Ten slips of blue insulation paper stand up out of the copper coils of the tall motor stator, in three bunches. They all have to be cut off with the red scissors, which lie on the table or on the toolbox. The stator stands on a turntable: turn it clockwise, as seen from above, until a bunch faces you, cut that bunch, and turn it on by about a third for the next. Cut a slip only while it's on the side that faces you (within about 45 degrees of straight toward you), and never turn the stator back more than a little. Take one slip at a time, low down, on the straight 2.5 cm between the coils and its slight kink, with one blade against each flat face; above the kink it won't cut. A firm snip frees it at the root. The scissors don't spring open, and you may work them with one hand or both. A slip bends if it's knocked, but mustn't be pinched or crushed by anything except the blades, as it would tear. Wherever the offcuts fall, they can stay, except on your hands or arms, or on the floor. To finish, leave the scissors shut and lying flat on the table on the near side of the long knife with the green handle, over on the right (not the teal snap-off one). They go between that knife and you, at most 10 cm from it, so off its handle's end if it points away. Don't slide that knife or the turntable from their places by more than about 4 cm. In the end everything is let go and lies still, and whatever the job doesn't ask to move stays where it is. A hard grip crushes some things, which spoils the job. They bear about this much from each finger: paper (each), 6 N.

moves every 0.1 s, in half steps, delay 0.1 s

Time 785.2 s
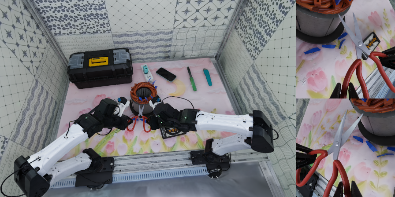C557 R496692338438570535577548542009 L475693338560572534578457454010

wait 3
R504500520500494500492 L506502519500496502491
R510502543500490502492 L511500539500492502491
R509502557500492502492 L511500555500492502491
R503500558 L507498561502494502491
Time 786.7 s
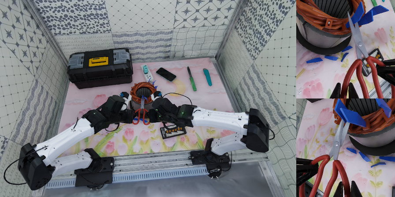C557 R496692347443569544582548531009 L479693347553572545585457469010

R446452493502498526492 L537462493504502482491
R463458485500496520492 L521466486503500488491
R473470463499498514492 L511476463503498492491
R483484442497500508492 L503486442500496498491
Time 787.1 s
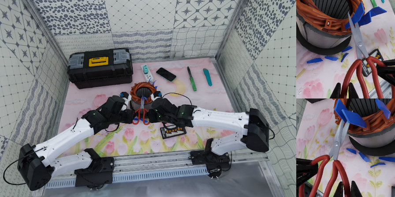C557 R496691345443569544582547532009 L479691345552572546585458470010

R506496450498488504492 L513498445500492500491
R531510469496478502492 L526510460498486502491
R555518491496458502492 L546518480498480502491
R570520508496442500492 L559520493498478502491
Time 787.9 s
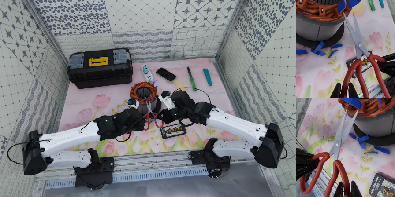C557 R511691343430569518565551556009 L493692338546571554588456482010

R516512497506466501492 L513510491499492506491
R504508498506476501492 L503506494499494506491
R498502498506484501492 L498502496499496506491
R496502500506486501492 L498502498499496506491
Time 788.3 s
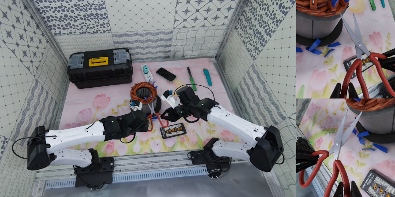C557 R514692343429569511559552562009 L495693337545571553588456484010

R496504500506488501492 L498502498499496506491
R496504500506490501492 L496504498499496506491
R496504500506490499492 L496504500501498506491
R496504500506492499492 L496504500
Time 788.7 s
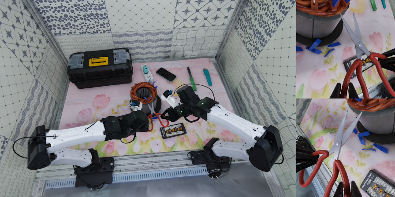C557 R514692343428569510558552563009 L495693337544572554589456486010

R496504500506492499492 L498504500
R498502498504494498492
hold
L498504498
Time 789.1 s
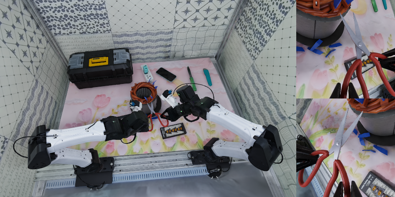C557 R514692344428569509557551565009 L495693337543572555589457486010

hold
hold
R491500515498500502492 L486500517496506502491
R481498534494500503492 L473496534494510501491
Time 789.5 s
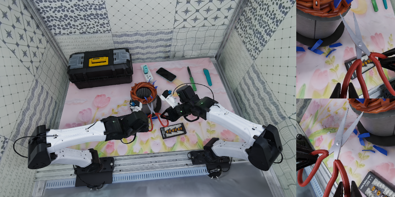C557 R514692344428569509556550566009 L495693337543572555590458486010

R478496548494500503492 L472494548496508502491
R479492552 L476494548498506500491
R485494529498514504492 L493494530500494500491
R489496509498526504492 L507496515500480500491
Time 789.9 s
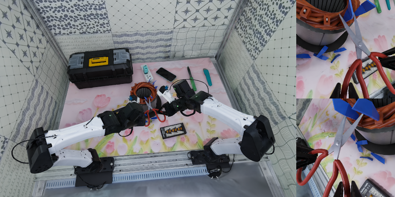C557 R510692352428569508556551565009 L491692345543574553590459485010

R478484494495530510492 L537480509501474484491
R464472481494526518492 L561462509505472470491
R459470482494516522492 L565454512505480464491
R455464482494506526492 L569446514508488461491
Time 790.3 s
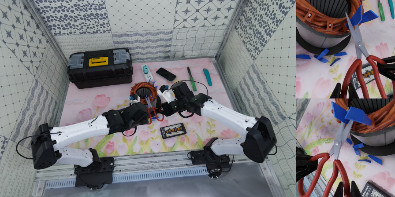C557 R509692352431570519565549558009 L493692346535573558591459496010

R455462482492502527492 L567446516508494459491
R455460482490500527492 L565444516506494458491
R468462477490502523492 L550450502505496466491
R480466472488504519492 L535456491502498476491
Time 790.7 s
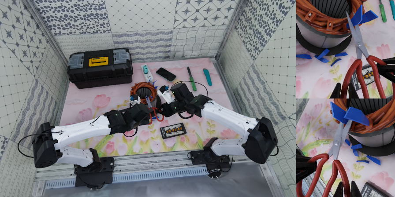C557 R509692352432570520566547559009 L493692346534574558592460497010

R492474453489506515492 L529468466502496482491
R503484438487508511492 L523484446499496488491
R522496454487498509492 L528496452499490492491
R536502479487488507492 L533502471498486496491
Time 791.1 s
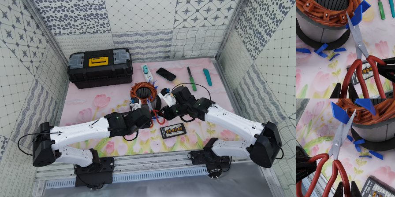C557 R511691345432570519565546560009 L495691338534574558592460497010

R549504510487466507492 L548504498498480496491
R560506529487452507492 L559508511498478496491
R555502535487444507492 L559506517501476494491
R551498533489442509492 L553504515502480496491
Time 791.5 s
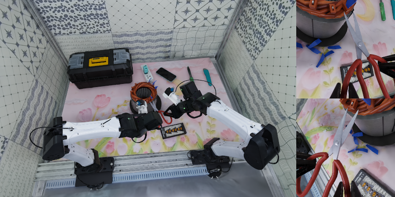C557 R520692350429571502550548572009 L504693341528575561591460508010

R541496518489454509492 L542502506502488496491
R531494509489464509492 L534500499502492498491
R517492493489482507492 L519498492
R507488491489494507492 L511496493
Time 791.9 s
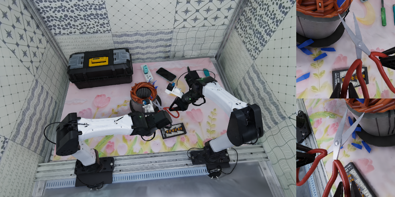C557 R526693355431571485532548581009 L510694342524574562590459513010

R501488488489502507492 L505496494
R497488492489504507492 L502494498
R495488493489506507492 L500494502
R494488495487506507492 L500496502
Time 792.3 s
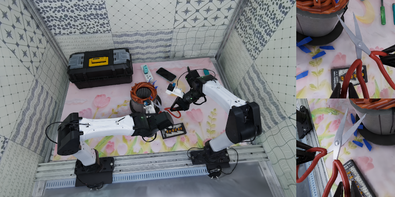C557 R527693354431571484530548582009 L510694341525575562590459513010

R494488495487506507492 L500496504
R494488495489506507492 L500496502
R494490495489506507492
R494492495489506507492
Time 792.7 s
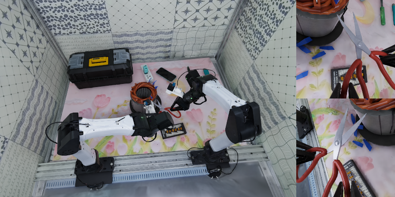C557 R527693354431571484530548582009 L510693341525574562590459513010

R494492495489506507492
R494492495490506505492
R494494495492504505492
R496496498494502503492
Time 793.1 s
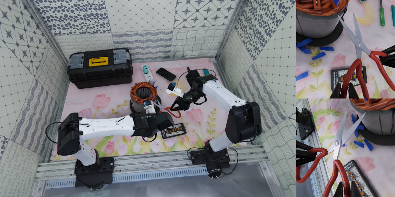C557 R527693354430569483531551580009 L510693341524574563590459513010

R496496498
R498496498
hold
hold
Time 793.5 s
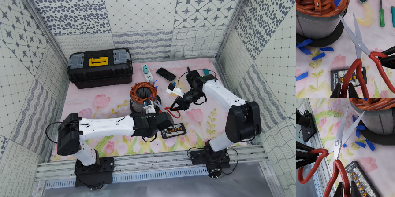C557 R526692354429568482532554578009 L510693341524573564590459513010

hold
R487500515 L485502513
R473504530500496500492 L469500527500500500491
R466506539 L460502539
R462506545 L458502540500500502491
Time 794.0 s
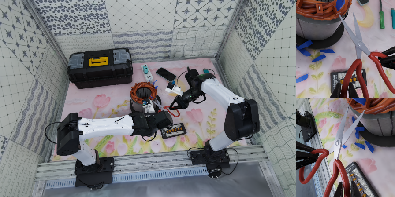C557 R524692357429568480530555578009 L508693345524573564590458514010

R474504526502514500492 L477500530498490502491
R483504509502526498492 L492500517498478500491
R482498480494528501492 L524484518503470486491
R475490464489526507492 L552468527508464473491
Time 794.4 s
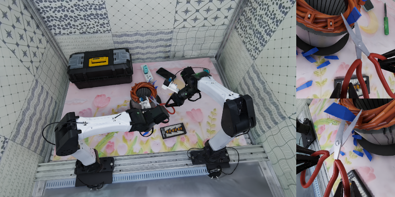C557 R520693360427566485537557574009 L506693348519573565589459521010

R471490459487514507492 L556464529511470467491
R470490455487504511492 L560458529511480463491
R470490457485498509492 L556458529511486463491
R471488459485498509492 L555458531512486461491
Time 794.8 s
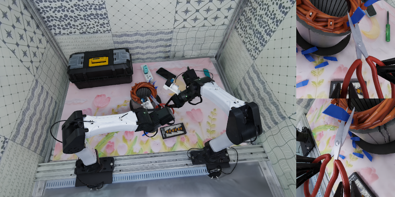C557 R520692359425566491542557571009 L507693348514573567587459527010

R485484467490498505492 L548460520509490469491
R499480470494498501492 L539462508506492478491
R517484461498500498492 L542470484503494486491
R534486451502500496492 L543478464501494492491
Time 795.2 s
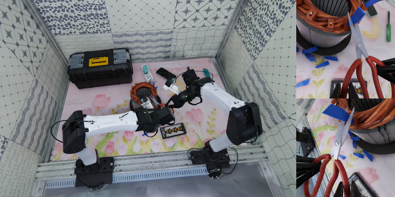C557 R521691358425566491541557571009 L507691347513573567587460527010

R538502459505492494492 L534494461500504496491
R535518473505484492492 L517514465498514498491
R523526492505472494492 L500520480498524500491
R516526499505464494492 L489522487498532502491
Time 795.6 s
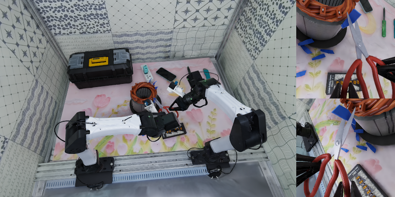C557 R525691353427567487539556573009 L511692342517572567587457523010

R510516503506472497492 L487510493498526504491
R510508501506484499492 L492502497498520504491
R510506499508492497492 L498500498498512502491
R508506499506494497492 L498502500498508502491
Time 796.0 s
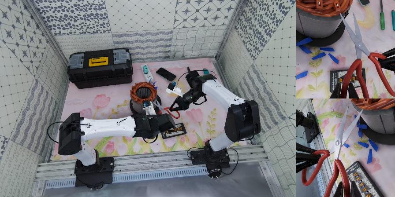C557 R526692353428566480531557576009 L510693341523572565589458516010

R504506498506494497492 L496502500498506502491
R504506500506494497492 L496502500498506502491
R504506500506494497492 L496502500498506502491
R504506500506496497492 L496502500
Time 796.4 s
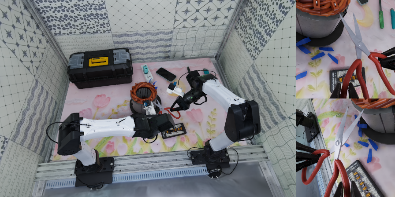C557 R526692353428566480531557576009 L510692341524572565590458514010

R504508502506496497492 L496502500
R504508504506498497492 L498504498
R504508504506498497492 L498504498
R504508502506498497493 L498504498
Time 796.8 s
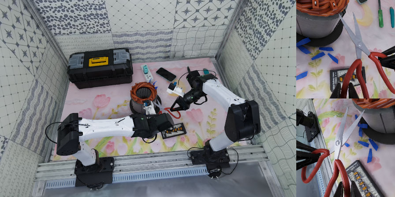C557 R526692353428566479531557576009 L510692341525572564590458513010

R504508504506498497492 L498504498
R504508502506498497493
R504506502504498496493
R504506502504498496492
R502506502504498496492
R502506502
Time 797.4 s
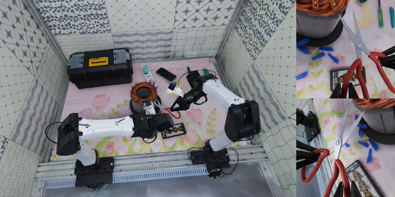C557 R527692353428566480530557577009 L510692341525572564590458513010

R502506502
R502506502
R502506502
R502506502
R502504502
R502504502
R502502504
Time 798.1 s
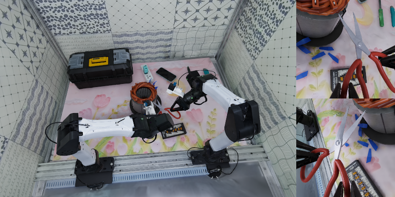C557 R527692353428567479530556578009 L510693341525573564590459512010

hold
L500500500500498500522
L500500500500498500522
L498498502500498500516
R497492488488506503493 L495498506
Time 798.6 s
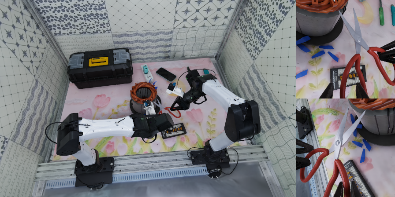C557 R527694356431570484530548582009 L510693340525574563590458513031

R498490482484506505493 L495496506
R498490482484506505493 L498496504
R497490484486504505493 L496488498
R495490486488504505493 L495480492
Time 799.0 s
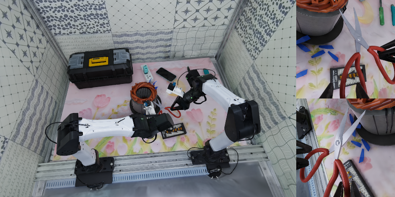C557 R527694355431570483531550581009 L510693340525574563590458513031

R495492490492502505493 L490462479
R496494496496502504493 L485446467
R514492501498506504493 L479440468504498504500
R530492507500510502493 L470446475503496508500
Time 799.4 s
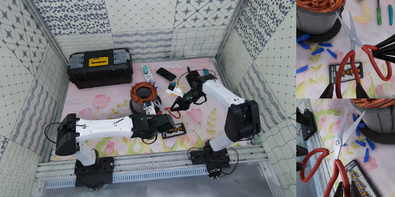C557 R527693354429568481531554578009 L511686336527573562589456513031

R565486514500520502493 L452480520503490534500
R593480518502526500493 L437510555503484556500
R595478514502524500493 L434552592504482571540
R582480505502516500493 L426590612501484578540
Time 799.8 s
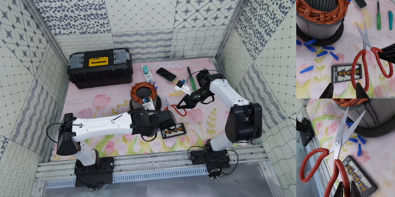C557 R540691358426567492544557569009 L507682342512575565593468520050

R544484498 L428608614500490570537
R516486495506496501493 L440604611501498554518
R500488496506492501493 L460582593503504534509
R500490500506494501493 L473574574504508522500
